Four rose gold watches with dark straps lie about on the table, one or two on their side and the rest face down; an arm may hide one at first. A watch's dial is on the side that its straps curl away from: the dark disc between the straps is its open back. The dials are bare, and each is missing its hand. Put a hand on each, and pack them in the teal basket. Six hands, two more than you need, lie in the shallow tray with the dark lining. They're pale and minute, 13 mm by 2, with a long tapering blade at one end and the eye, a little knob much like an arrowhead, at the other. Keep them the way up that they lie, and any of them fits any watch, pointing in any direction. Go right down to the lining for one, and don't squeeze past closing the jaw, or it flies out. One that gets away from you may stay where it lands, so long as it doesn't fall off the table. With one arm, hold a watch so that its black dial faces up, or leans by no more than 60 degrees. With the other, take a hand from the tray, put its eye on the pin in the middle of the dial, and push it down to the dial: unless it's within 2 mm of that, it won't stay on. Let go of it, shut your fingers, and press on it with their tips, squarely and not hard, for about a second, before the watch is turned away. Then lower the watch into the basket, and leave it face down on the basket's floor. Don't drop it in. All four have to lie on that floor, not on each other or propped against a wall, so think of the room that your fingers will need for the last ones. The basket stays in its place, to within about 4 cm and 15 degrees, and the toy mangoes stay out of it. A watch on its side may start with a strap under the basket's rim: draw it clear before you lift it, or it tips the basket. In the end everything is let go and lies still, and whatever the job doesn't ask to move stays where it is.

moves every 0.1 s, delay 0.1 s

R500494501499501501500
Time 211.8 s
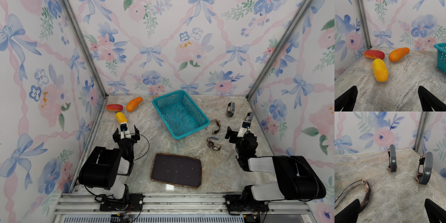C550 R607688372518527595598500482094 L442685368477512597597504523093

R500488502499502502500
R498477503498504504500
R497467505498507505500
R493467501496509506500
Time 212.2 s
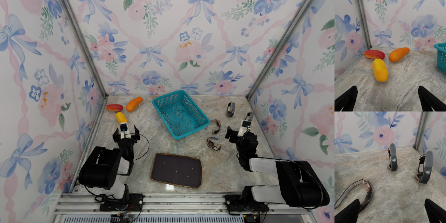C550 R605683372518529594598502481094 L442685368477512597597504523093

R492475494492511507500
R487486486488512507500
R485492481486514507500
R480495477486515507500
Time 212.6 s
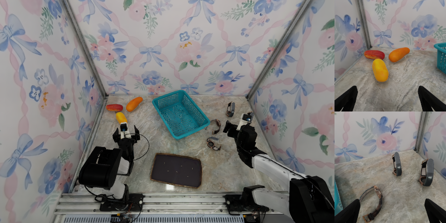C550 R598674371520536591597507476094 L442685368477512597597504523093

R478498473486516506500
R490500477490514503500
R491501476492515502500
R489503475492515501500
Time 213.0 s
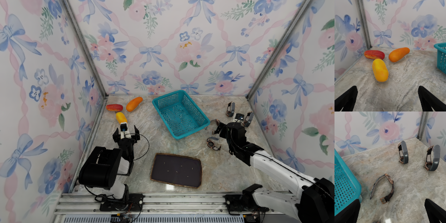C550 R588674365524547585594509468094 L442685368477512597597504523093

R486498479494513501500
R482499478495512501500
R484502475495513501500
R490502479496512500500
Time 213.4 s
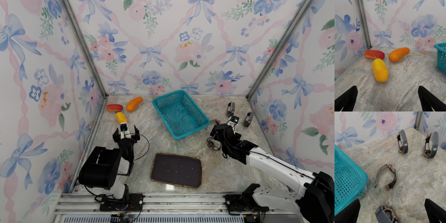C550 R578675358527554580592509463094 L442685368477512597597504523093

R488502477497512500500
R488502475497513499500
R483504472497513498500
R483507471498513498500
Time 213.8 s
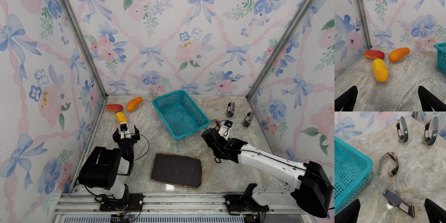C550 R568678351529560574590509458094 L442685368477512597597504523093

R489514474499515496500
R492520477500516494500
R497514485501514494500
R501517491502512494500
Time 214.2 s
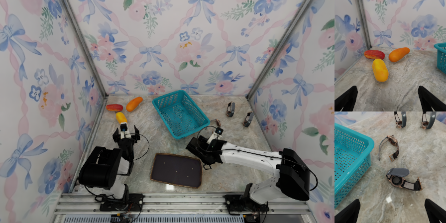C550 R560687344537564567585505448094 L442685368477512597597504523093

R504520496503511494500
R501527499503510493500
R501520500503507493500
R502515503503505494500
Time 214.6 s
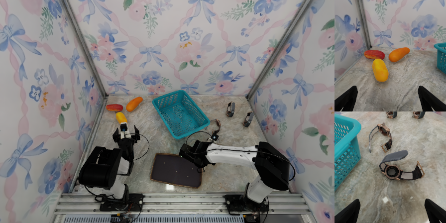C550 R560698342547563562580500440094 L442685368477512597597504523093

R503510505504504496500
R504512507504503496500
R505513507503502495500
R505510506503501495500
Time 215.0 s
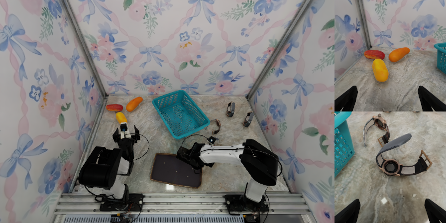C550 R559703342548563561578501438094 L442685368477512597597504523093

R509508505502501494500
R511506504502501494500
R512505504502501493500
R512505504501501493500
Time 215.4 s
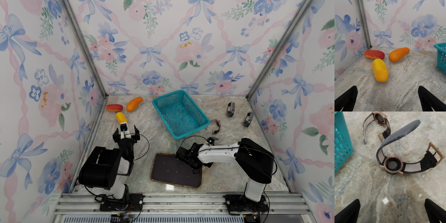C550 R559706344548563561577503436094 L442685368477512597597504523093

R513506505501500493500
R513505504501500493500
R512502503501500492500
R509499502501499492500
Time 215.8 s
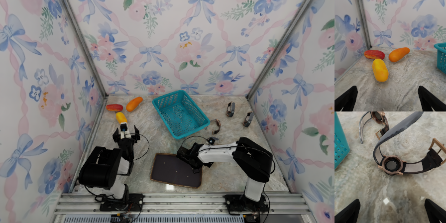C550 R560709345548563561576503435094 L442685368477512597597504523093

R509498501501499492500
R509496501501499492500
R510496501501499492500
R510496501500499492500
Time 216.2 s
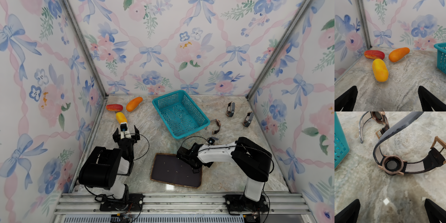C550 R560709345549562561577503436094 L442685368477512597597504523093

R508497500500499494500
R507498499499500495500
R504499498499500497500
R502500499
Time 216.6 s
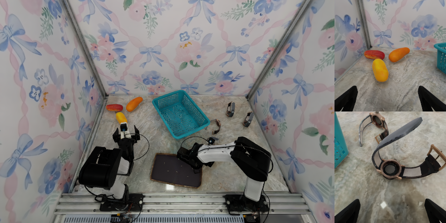C550 R562708345552559561577499436094 L442685368477512597597504523093

hold
hold
hold
R501504503501499501500
R503509505501497502500
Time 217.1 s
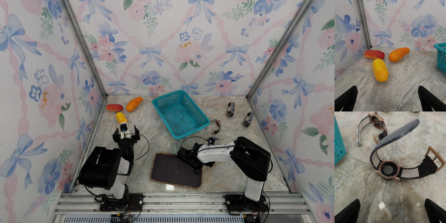C550 R563708345552559561577498436094 L442685368477512597597504523093

R505512509501497502500
R503511512501498503500
R500506517503499505500
R501505519503498504500
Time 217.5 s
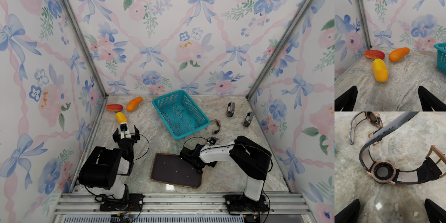C550 R567712347553559561578495437094 L442685368477512597597504523093

R504506519503498504500
R504505520503498503500
R502502521503498504500
R501503519502498504500
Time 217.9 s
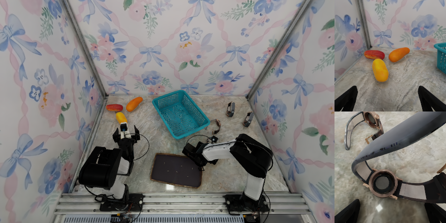C550 R570714352553558561577496437094 L442685368477512597597504523093

R500503514501498504500
R499503511500498504500
R499503509500498505500
R499504509500498505500
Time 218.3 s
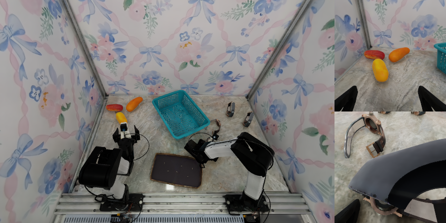C550 R572714356554557562577496437094 L442685368477512597597504523093

R498504508499498505500
R498504507499498505500
R498504507498498506500
R497505505499498506500
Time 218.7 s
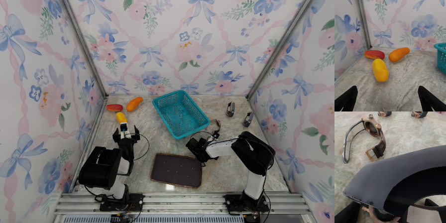C550 R574714358554556563577496437094 L442685368477512597597504523093

R495505503498498506500
R494504501498498506500
R493504500498498506500
R493504500498498506500
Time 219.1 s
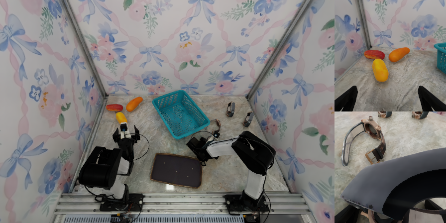C550 R575714359554556563577496437094 L442685368477512597597504523093

R493504500498498506500
R493504500498498506500
R493504500498498505500
R494504500498498504500
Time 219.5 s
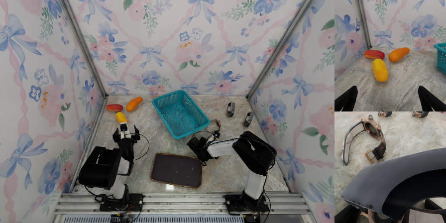C550 R575714359553557563578498437094 L442685368477512597597504523093

R495504499498499503500
R497503499
R498503499
R498502499
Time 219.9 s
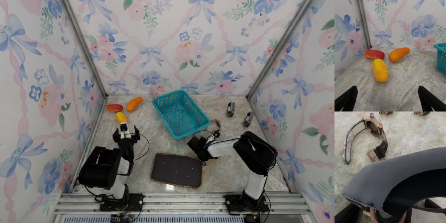C550 R574714359551558563578498438094 L442685368477512597597504523093

R498502499499499501495 L500500500500500500495
R498502499499499501495 L500500500500500500495
R498502499499500501490 L500500500500500500490
R500501499499500500490 L500499500500500500490
R501501498499500499490 L500499500500500500490
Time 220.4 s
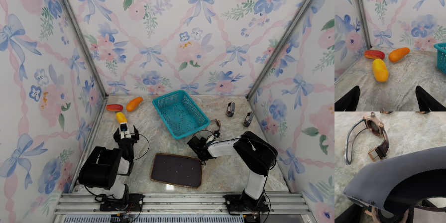C550 R573714359550559563578500438081 L442685368477512597597504523080

R501500498499500499490 L500499500500500500490
R502500499500500499490 L500499500500500500490
R502500499500501499490 L500498500500500500490
R502500498500501499490 L500498500500500500490
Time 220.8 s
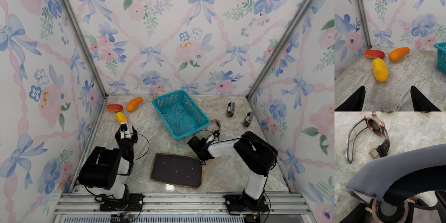C550 R573714359549560563579500438068 L442685368477512597597505523066

R502500498500501499490 L500498500500500500490
R502494498500501499490 L510502498497503502490
R502488498499501499495 L521506497494506504490
R502480498499501500495 L534508494490509506490
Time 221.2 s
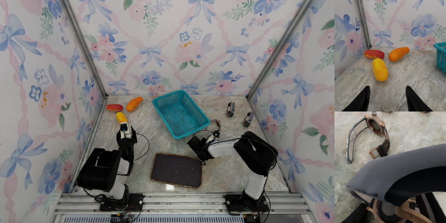C550 R573714359549560563579500439067 L445685368480513597598505520051

R501472499499501501495 L539511492486510508490
R501472503502502501505 L527511493487507508490
R499468506503503503500 L526513493485507510490
R499467507502503506500 L528518491482508511490
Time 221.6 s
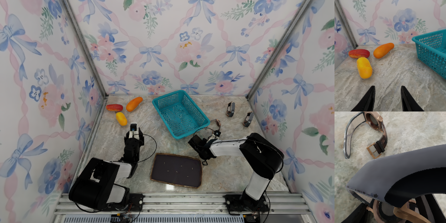C550 R572711356547567558580496440067 L457685365491521597599512507036

R500471507503503505500 L522515492485506509490
R500471506501505509500 L525513490485507510490
R498474503498505512500 L526514487484508511490
R496475501495506517500 L531511484483510512493
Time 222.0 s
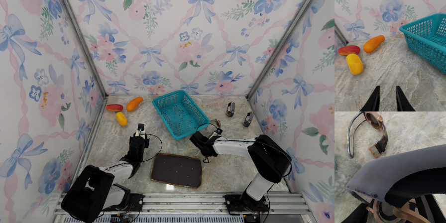C550 R572708355541575552579499439067 L467688362499534594598519494022

R494474500494507519500 L532508483483511512500
R492475499493507520500 L526508481483510513500
R490477499492507521500 L524511478482509513500
R489478499491506521500 L523511475482509513500
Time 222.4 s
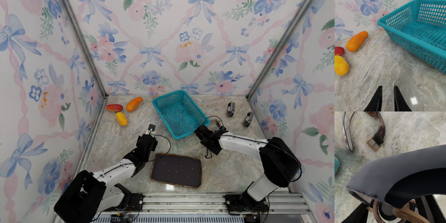C550 R569704352526588539575506434067 L479687357510547588594526476019

R489476500491506522500 L522509473482510513500
R487474502491506522500 L521508471483510513500
R486473504491506522500 L520508469483510512500
R486471505491505522500 L521510467483510512500
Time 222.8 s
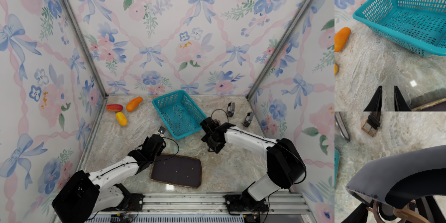C550 R566700351507597523569512428067 L489688349516561578586531459019

R486471505490505522500 L521511466482510512500
R487471503489504521500 L522515464482510513500
R487472502489504520500 L522518463481510513500
R488474500487503520500 L521519462481510513500
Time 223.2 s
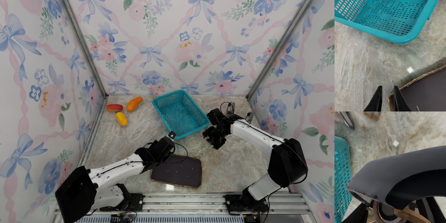C550 R562692351483598510560518422067 L499689339519573565575531442019

R489476498486503519500 L520519463481510513500
R489475497485503519500 L520518463482509513500
R488474496485503519500 L521517464482509513500
R486473495485503520500 L521516465482509513500
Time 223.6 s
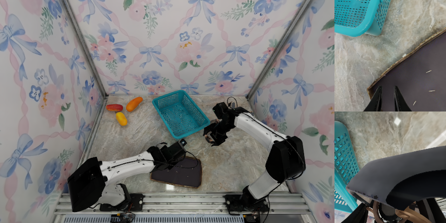C550 R558685350463593495553517417067 L508693329518585549563528428019

R486473493485503520500 L520515467482509513500
R484474493485503520500 L519513468482509513500
R483473493485502521500 L519512469481510514500
R480474495485502521500 L519512470481510513500
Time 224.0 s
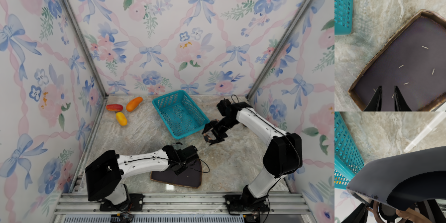C550 R554678347444581482547513413067 L518696320514593533552522417019

R478475496484502521500 L518512472481510513500
R474477497484501522500 L515513473481509513500
R472479497485500523500 L513514475481509513500
R468483497485499523500 L510516478483509512500
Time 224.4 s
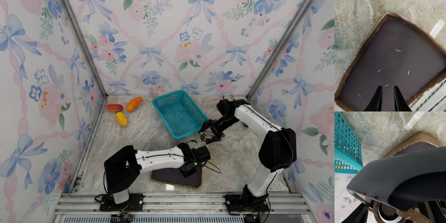C550 R547673346428563471543508410067 L527698314509598516543511411019

R466486497487499522500 L507517480485508511500
R473488499491499517500 L501514484488506509500
R475491498493498514500 L498513487491505508500
R479494499495498512500 L496512490493504507500
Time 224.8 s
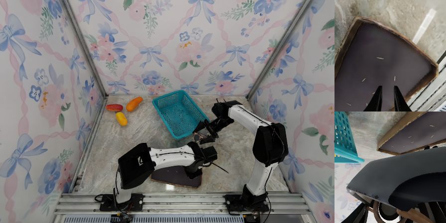C550 R539671345418545464542504410067 L531701311505600505538503408019

R480497500496498511500 L496512492494503506500
R482499500497498509500 L496512493495503506500
R488498501499499507500 L496509494496502505500
R490500502499499506500 L496508495497502505500
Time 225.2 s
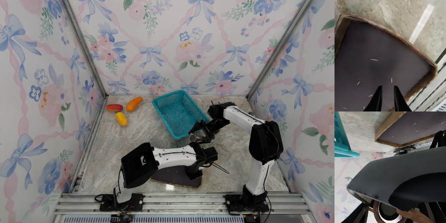C550 R534671344415535460544503410067 L531703310503600502536501407019

R491501501499499505500 L496508496498501504500
R489504500498499504500 L496509496498501504500
R489504499499498504500 L496511496498501505500
R490504499499499504500 L495512496498501505500
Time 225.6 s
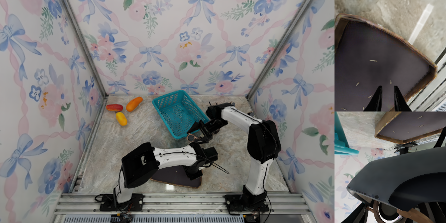C550 R531671343414531459544504411067 L532704310503600502536500407019

R493504500498499503500 L495511496498501505500
R496504501 L495509496498501504500
R497503501 L494508496498501504500
R498502501 L494509496498501505500
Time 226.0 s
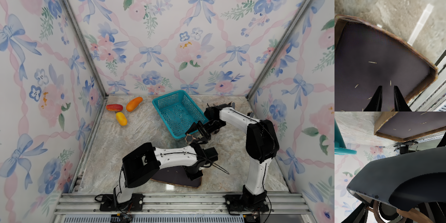C550 R530672343414528458545504411067 L532704310503600502536500407019

R498501500 L493509496498501505500
R498501500 L493508496498501505500
R498501500 L494505497498501504500
L495502498499501503500
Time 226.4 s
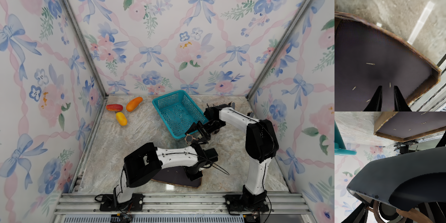C550 R530672343414528458545504411067 L531706309500600500535500407019

L497500499
hold
R500498501
R500499501
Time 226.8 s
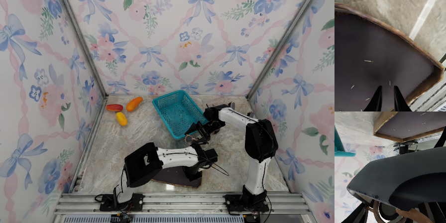C550 R529672343414528457545503411067 L530707309499600500535500406019

R500499501
hold
hold
hold
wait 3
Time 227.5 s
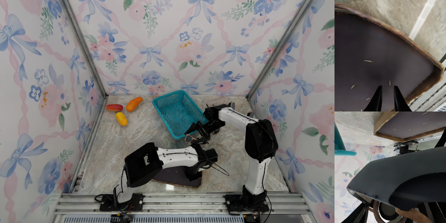C550 R529672343414528458545504411067 L530706309499600500535500406019

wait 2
L495503497500497499500
L490505494500494499500
L487506493500493499500
L490504494500494499500
L498500498501495496500
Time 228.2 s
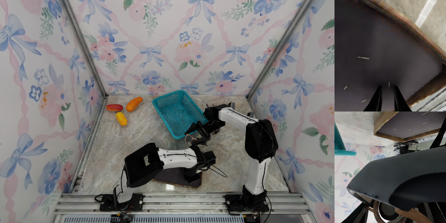C550 R529672343414528458545504411067 L527710307495600498538500407019

L502499501501496495500
L501501500501497496500
L501502500501497497500
L500503500501498497500
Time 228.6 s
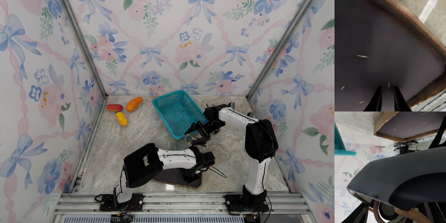C550 R529672343414528458545504411067 L527710307496600499539500408019

L499506500500498497500
L499509500500498497500
L499508500
L499508499
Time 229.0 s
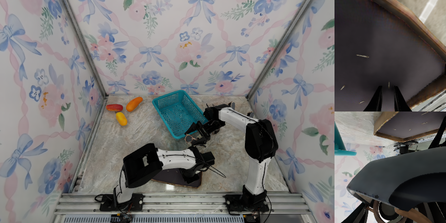C550 R529672343414528458545504411067 L527710307497600499539500408019

L500508499
L499508499
L499508500
L499508500
L499508499
L500508499
L499501499
L499494500
L503490501500497499500
L507487503500495498500
L507487503500495498500
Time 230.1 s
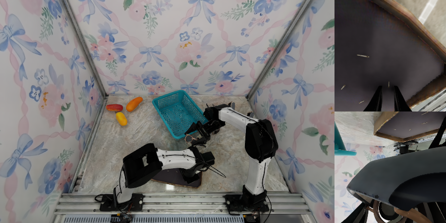C550 R529672343414528458545504411067 L528709307499600499540500408019

L503493502500496499500
L497498499499497501500
L496500499
L497500500
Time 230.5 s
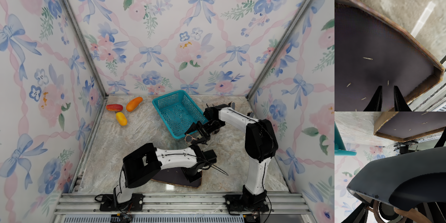C550 R529672343414528458545504411067 L529707308500600500541500409019

L497500500
L498500500
hold
L499503500
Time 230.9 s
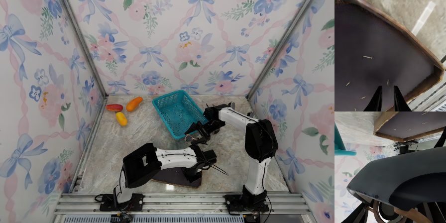C550 R529672343414528458545504411067 L529707307500600499542499409019

L499506500
L499507500
L499508500
L498510500
L498511499
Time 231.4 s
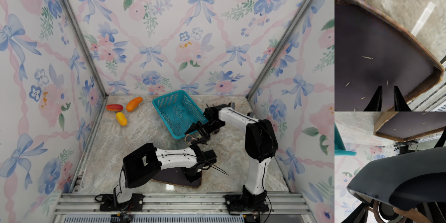C550 R529672343414528458545504411067 L529707307500600499543499410019

L498511499
L499511500
L499511500
L499510500
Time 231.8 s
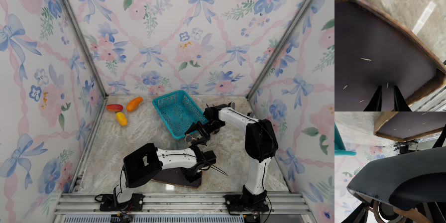C550 R529672343414528458545504411067 L529709307500600499543499410019

L498509500
L498507500
L498506499
L498506499
